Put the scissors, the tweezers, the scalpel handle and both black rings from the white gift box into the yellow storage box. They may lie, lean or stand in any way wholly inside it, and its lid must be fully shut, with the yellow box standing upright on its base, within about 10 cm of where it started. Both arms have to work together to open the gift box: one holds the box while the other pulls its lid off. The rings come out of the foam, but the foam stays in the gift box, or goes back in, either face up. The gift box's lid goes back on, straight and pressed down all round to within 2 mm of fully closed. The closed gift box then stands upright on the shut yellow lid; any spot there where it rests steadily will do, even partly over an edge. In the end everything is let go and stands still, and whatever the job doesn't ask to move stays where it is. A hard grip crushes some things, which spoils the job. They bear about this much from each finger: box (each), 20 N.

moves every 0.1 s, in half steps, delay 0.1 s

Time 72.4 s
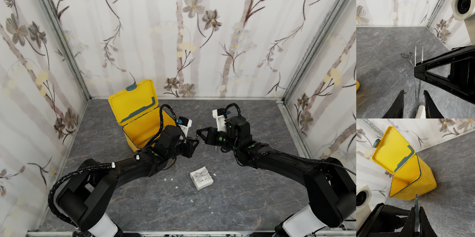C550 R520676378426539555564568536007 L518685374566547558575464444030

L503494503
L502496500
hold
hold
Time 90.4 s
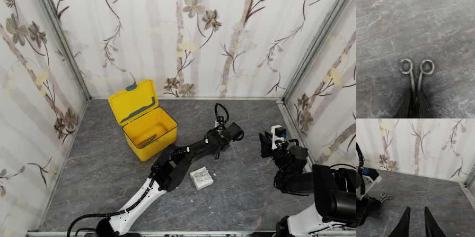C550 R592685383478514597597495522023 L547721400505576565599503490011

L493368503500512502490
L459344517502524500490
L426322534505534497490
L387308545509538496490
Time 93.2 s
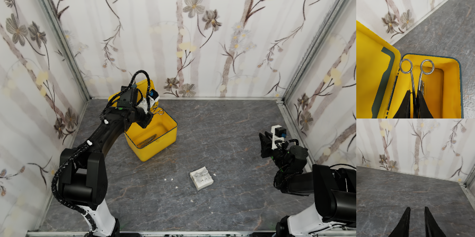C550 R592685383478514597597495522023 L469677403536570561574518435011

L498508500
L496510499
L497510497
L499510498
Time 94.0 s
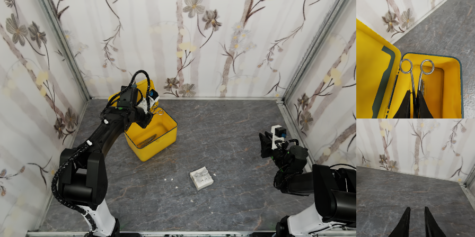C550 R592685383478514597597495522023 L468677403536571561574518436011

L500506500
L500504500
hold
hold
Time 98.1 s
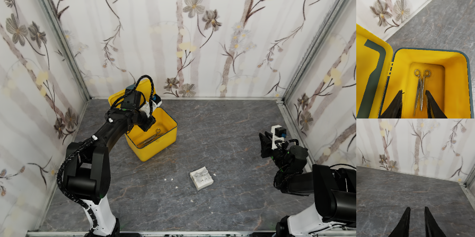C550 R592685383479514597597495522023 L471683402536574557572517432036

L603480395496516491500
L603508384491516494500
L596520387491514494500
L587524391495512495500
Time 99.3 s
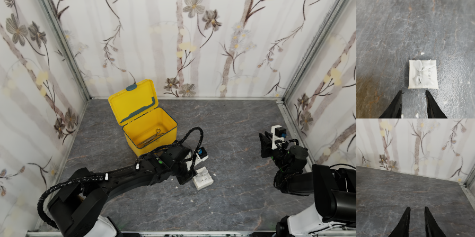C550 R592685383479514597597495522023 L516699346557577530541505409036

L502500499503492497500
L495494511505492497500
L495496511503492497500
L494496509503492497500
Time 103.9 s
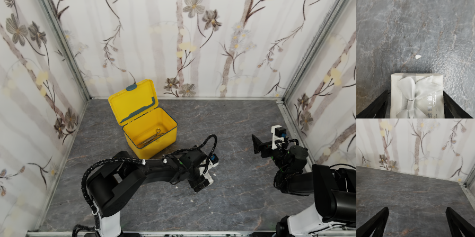C550 R592685383479514597597495522091 L526716348548585523541502409079

L500500500500500500495
L500500502500500500495
L500500502500500500495
hold
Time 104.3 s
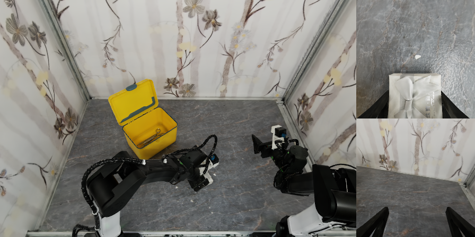C550 R592685383479514597597495522091 L526716348548585523541502409073

hold
hold
L496472491496508501508
L493444478491518502500
R456500494500478500500 L494414499495536486500
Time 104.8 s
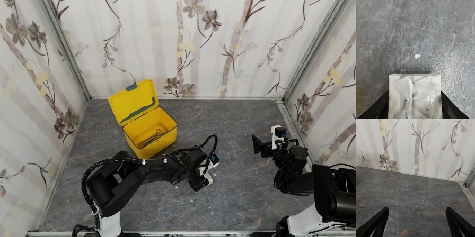C550 R592685383479514597597495522091 L526715348547586522540502408073

R414502488500456500500 L497390522499552467500
R377504482500436500500 L487386548506554456500
R351504478500422500500 L482392551511556451500
R346500474502418499500 L479400538515556452500
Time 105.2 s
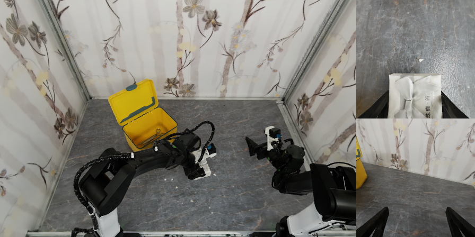C550 R582686382462515591592496539091 L523703356559580512524498403073

R347498468504416499500 L480400532518556451500
R351502459502418499500 L478404534522548452500
R357506454502418500500 L476414533521542454500
R360506449502418500500 L478440526514530466500
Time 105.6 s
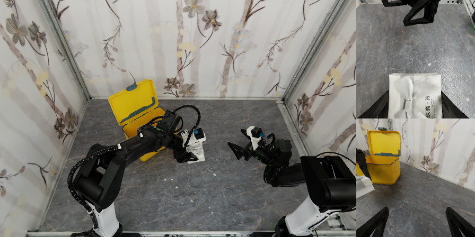C550 R559686379430513570570495571091 L518690367575565507505505400073

R365508446502420500500 L479460522508520475500
R381508447502428500500 L490472506502514482500
R394508451501436502500 L499480494499512487500
R421510461500450500500 L505484487498510489500
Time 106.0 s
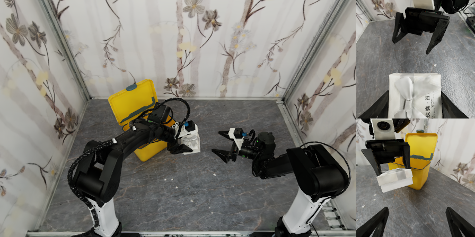C550 R538687374409512539539494592091 L515686373581558506499511401073

R437510471498462500500 L505484487498508491500
R464506479498476500500 L505484489498506491500
R481508485496484499500 L505486489498506491500
R491508488496490499500 L504486491498504491500
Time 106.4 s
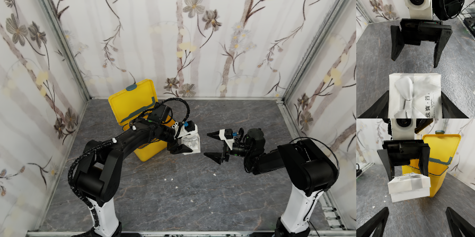C550 R530687371404511524523493597091 L515685372582557504497511401073

R492508490496492499500 L501490494499504494500
R494506492496492499500 L500492498
R494506492496492499500 L498494500
R494506492496494499500
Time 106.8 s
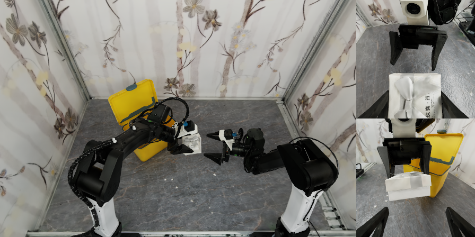C550 R529688370403511522522493597091 L516684371584554501495510401073

R495504495
R497502497
hold
hold
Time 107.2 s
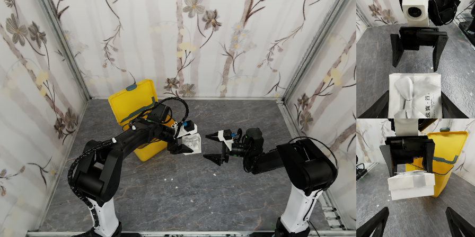C550 R529688369403512520519495598091 L516684371584554501495510401073

hold
hold
R482500500504496501500
R461502501506490501500
R449502500508488502500
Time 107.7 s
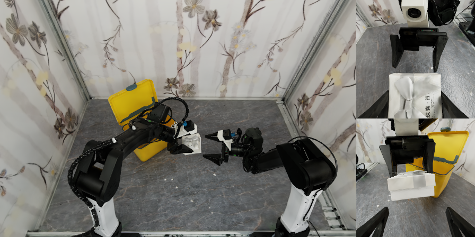C550 R527689369402512518518495598091 L516684371584554501495510401073

R448498502510488502500
R456494502510490502500
R464494506510492502500
R466494506508494502500
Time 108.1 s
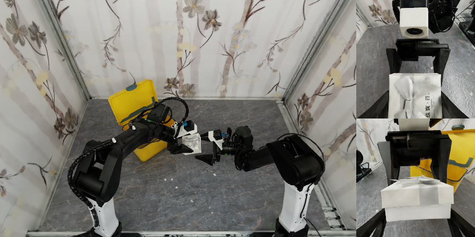C550 R518690369401511511510493599091 L516684371584554501495510401073

R468498505508494502500
R479498503
R491500504
hold
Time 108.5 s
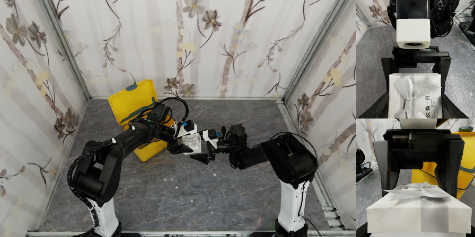C550 R513689370401510507506490599091 L516683371584554501495510401073

R501498504
R501498504
R501498504
R501498504
R501498504
R501498504
R501498502
hold
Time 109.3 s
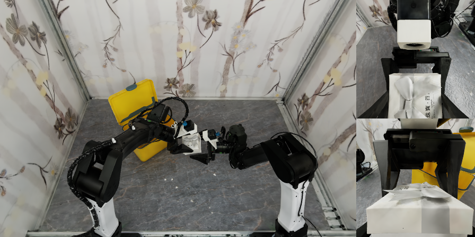C550 R513689370401510507506490599091 L516683371584554501495510401073

hold
hold
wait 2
R500500500498500500495
R500500500498500500495
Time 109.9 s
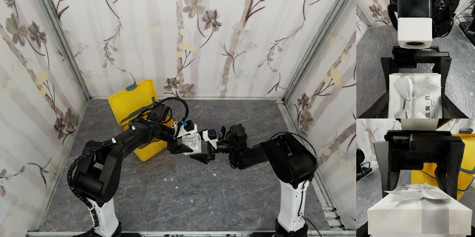C550 R513689370401510507506489599090 L516683371584554502495510401073

R500500500498500500495
R500500500498500500495
R500500500498500500495
R500500500498500500495
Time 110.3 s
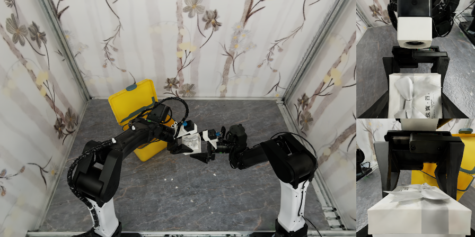C550 R513689370401510507506489599082 L515683371584554502495510401073

R500500500498500500495
R500500500498500500495
R500500500498500500495
R500500500500500500495
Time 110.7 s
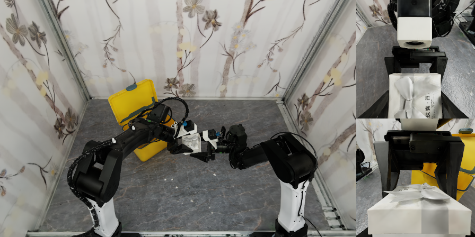C550 R513689370401510507506489599075 L515683371584554502495510401073

R500500500500500500495
R500500500500500500495
R500500500500500500495
hold
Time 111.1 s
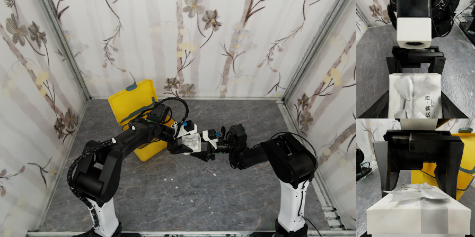C550 R513689370401510507506489599069 L515683371584554502495510401073

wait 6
L498496500
L496492499
L494488499
L492484498
L492480498
L492478498
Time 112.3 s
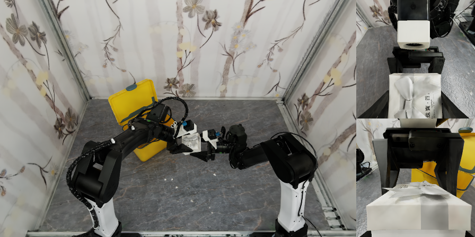C550 R513689370401510507506489599068 L515683371584554502496511401073

L494484499
L496486501
L498488500
L498490500
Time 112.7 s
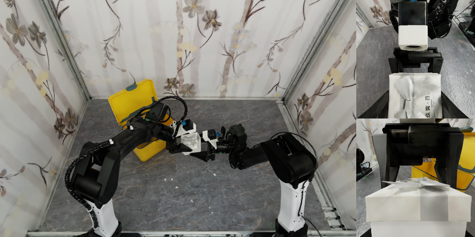C550 R513689370401510507506490599068 L514681371584554502495511401073

L498490501
L498490501
L498490501
L500494500
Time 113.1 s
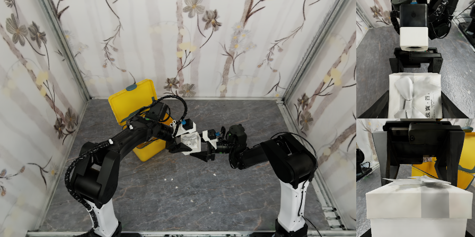C550 R513689370401510507506490599068 L514681371584555502496511401073

hold
hold
hold
L489484487493502503500
L475468476489502504500
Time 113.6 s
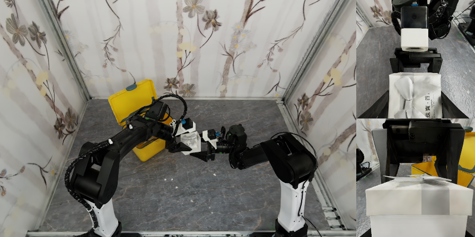C550 R513690370401510507506490599068 L514680371584555502496510401073

L453454475493506504500
L437448471498510501500
R516500500498504500500 L409464477500508502500
R531500497498508500500 L388482478495506503500
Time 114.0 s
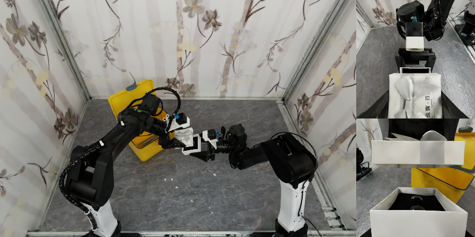C550 R513689370401510507506490599068 L506672370583556502495510401073

R543500494496510499500 L410508446497504522500
R550494495496512499500 L444522413502506537500
R535482500500510500500 L497558399509506541500
R519480498 L522594407513504540500
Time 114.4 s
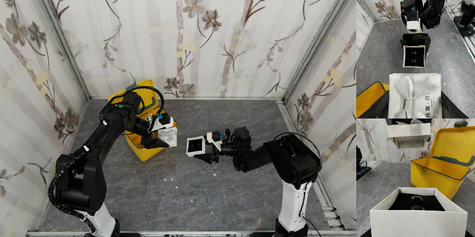C550 R519692369401512511511493599068 L492669365578562505495514401073

R507486497 L532638432512500536500
R505494497 L534656459513496532500
R505494495 L535662473513494526500
R505494495 L536656480512496519500
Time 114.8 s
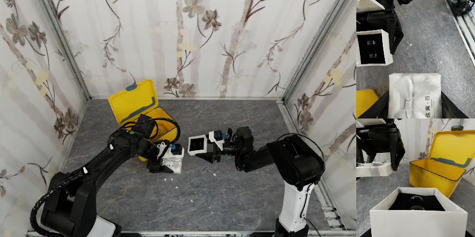C550 R520690369401511512512492599068 L497688348567574502486515402073

R505494497 L525638481504496517500
R504496499 L515628479496496518500
L503604486490496518500
R502504500 L496584489486496517500
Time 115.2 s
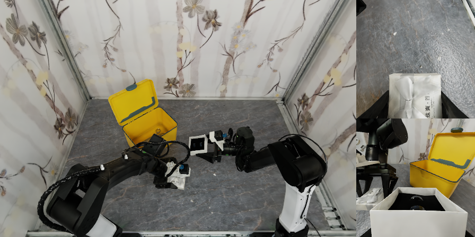C550 R520689369401511513512491599068 L500708342560580500483512402073

L495568497486496515500
L495562495486496515500
L497546495489496512500
L499532498494498509500
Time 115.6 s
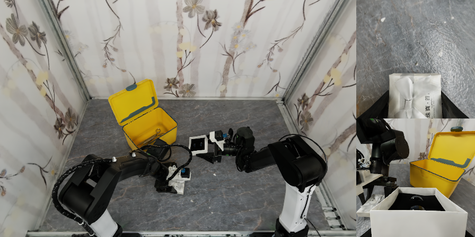C550 R520689369401511513512492599068 L499717341556583495483505401073

L500520498496498507500
L500520498498498508500
L499522496496498507500
L497524493496498507500
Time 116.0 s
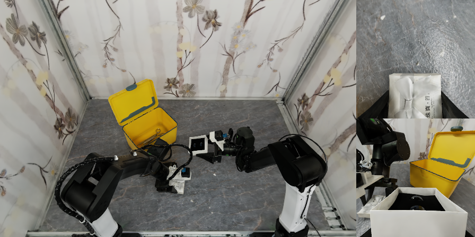C550 R520689369401511513512492599068 L500717341556583495484504401073

L497520495497498505500
L497512497
L497508497
L497506495
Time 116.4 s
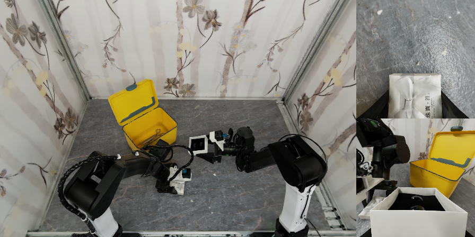C550 R520689369401511513512492599068 L500719341554584494485503401073

L497506493
L497504493
L497504493
L497504495
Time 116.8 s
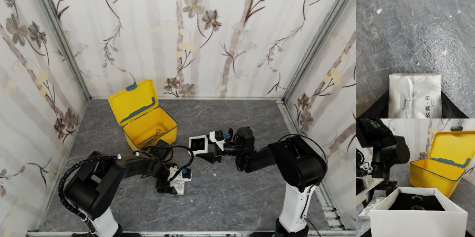C550 R520689369401511513512492599068 L500720341554584494485503401073

L499502496
hold
hold
L499500498500502500518
L499500498500502500518
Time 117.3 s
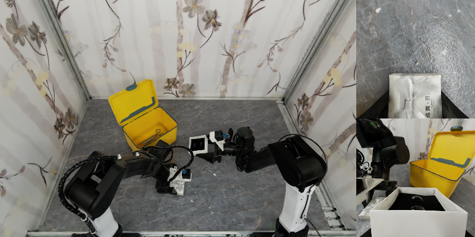C550 R520689369401511513512492599068 L499720341554584494485503401076

L500500500500502500510
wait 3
R498498501510502502500 L501464502510498492500
R495498503520504503500 L501428502522496487500
R494504501520504503500 L502398509518480484500
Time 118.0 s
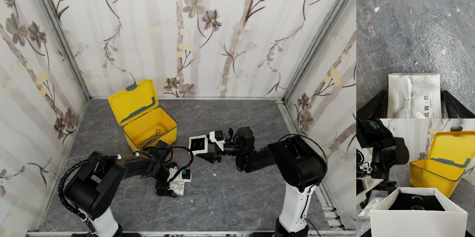C550 R520689369402511514513491599068 L499719340554584495485504401090

R491514496518504500500 L506382518508464483500
R494520492511502498500 L507404530484444490500
R496518493509502498500 L507424541464430496500
R494514492506500499500 L510430552457424498500
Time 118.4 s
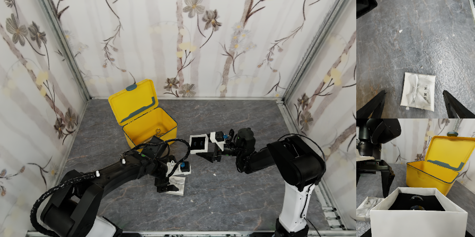C550 R521689370402509517516485598068 L500704343560580506501508400090

R494514492 L510432556455420498500
R492514490 L508438553455420498500
R492514490 L505440550453418497500
R494512490 L505440550456418496500
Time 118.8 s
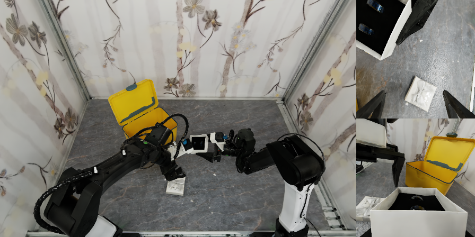C550 R520689370402509518516483597068 L502693350558580512535488407090

R497506495 L505438550456418496500
L503438550456418494500
L503436548456418494500
L501436548459418492500
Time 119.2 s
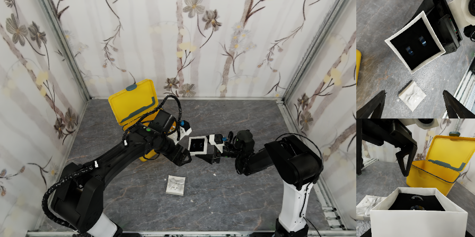C550 R520690369402509517516482597068 L504684357555582516565469431090

L501436548461420493500
L503442548467428492500
L507448549471434491500
L516488537480458499500
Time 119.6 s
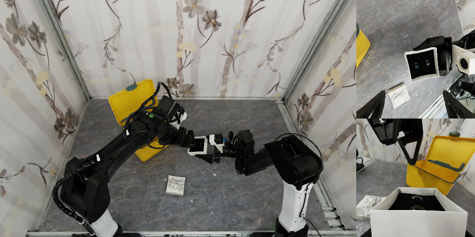C550 R520690369402509517516482597068 L506674364553583520582456464090

L523524526484480507500
L517532514490492508500
L507516512497496505500
L499490512504494501500
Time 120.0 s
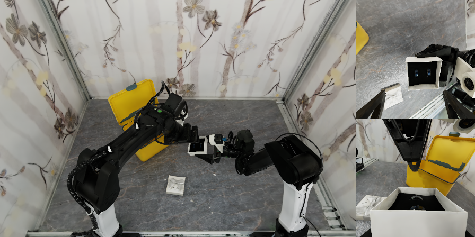C550 R520690369402509517516482597068 L510678366549586516586455477090

L499478514508494500500
L498478516508494500500
L499478514508496500500
L499482512506496499500
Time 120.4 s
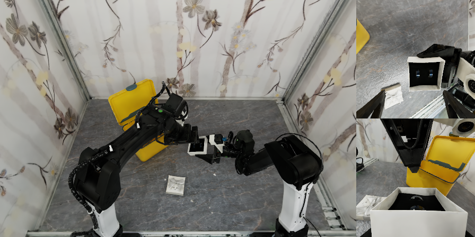C550 R520690369402509517516482597068 L510678366548586516587456477090

L499490506
L497494503
L500496502
L500494500
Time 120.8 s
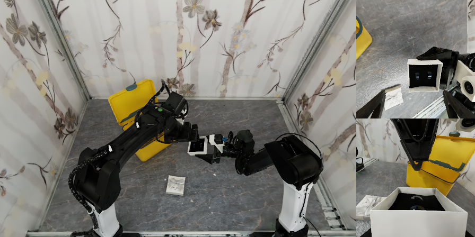C550 R520690369402509517516482597068 L509677367547586518587457478090

L500496500
L500496500
L500496500
L500496500
L500496500
L500496500
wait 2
L506504499500500500460
L513512499498500501460
L516520500497502503460
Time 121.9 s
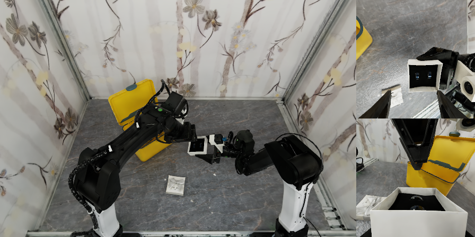C550 R520690369402509517516482597068 L510677367547586518587457478061

L520526501497502505471
L520536503494502507482
L519548505492500508500
L517554506490500508500
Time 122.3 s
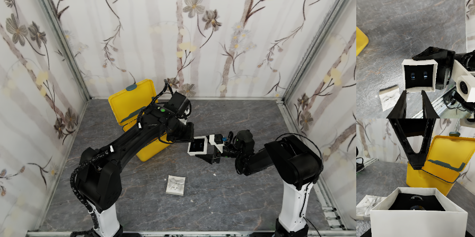C550 R520690369402509517516482597068 L512677367547586518587457477023

L517554506490500508500
L517552508492502508500
L519550508492502506500
L517550508492502506500
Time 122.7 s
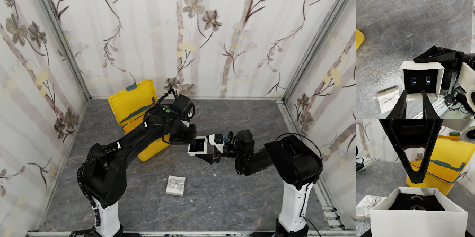C550 R520690369402509517516482597068 L514682367545588515588459478023

L517552506492502506500
L513542505492502506500
L511534505495500505500
L507528504495500505500
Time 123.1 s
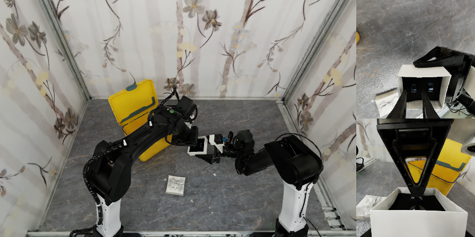C550 R520690369402509517516482597068 L516685368544589513589459478023

L504528501495500505500
L504528501495500505500
L502530500495500505500
L502526500495500505500
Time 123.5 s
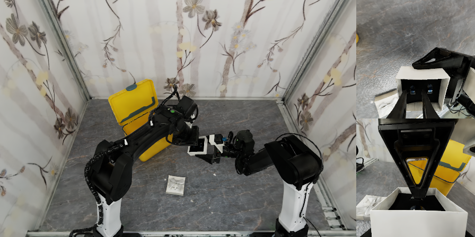C550 R520690369402509517516482597068 L516686368544589512589460478023

L500516500
L500506500
hold
hold
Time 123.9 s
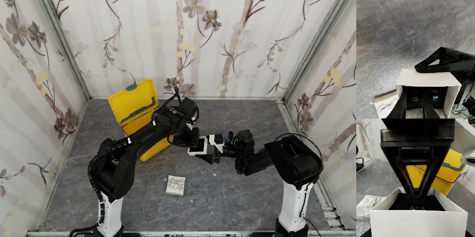C550 R520690369402509517516482597068 L516689368542590510589461479023

L500500500500500500494
L500500500500500500494
L500500500500500500489
L500500500500500500491
L500500500500500500493
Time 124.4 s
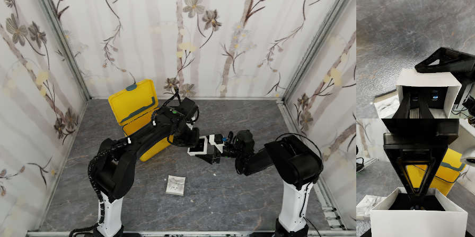C550 R520690369402509517516482597068 L516689368542590510589461479010

L500500500500500500495
L500500500500500500495
L500500500500500500495
L500500500500500500504
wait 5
L491490494
L484480490498500501500
L476460490500504502500
